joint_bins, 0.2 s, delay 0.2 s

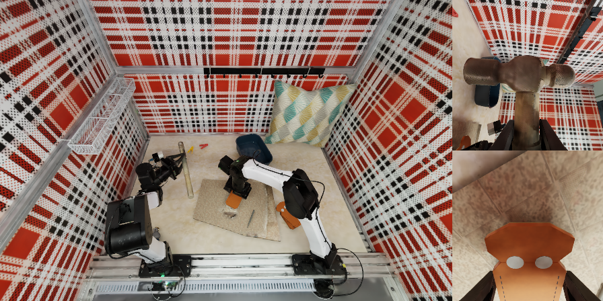R joints 47 128 104 -66 0 74, 298 9 50, 0 1 -100, -47 -88 -1, 63. L joints 14 88 31 54 53 -90, 393 258 220, 77 -64 -2, 4 1 100, 22. Camera -123 75 884, 64 -1 -76, -1 -100 1

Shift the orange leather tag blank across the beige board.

128 137 133 130 128 134 146 128 128 128 128 128 128 0
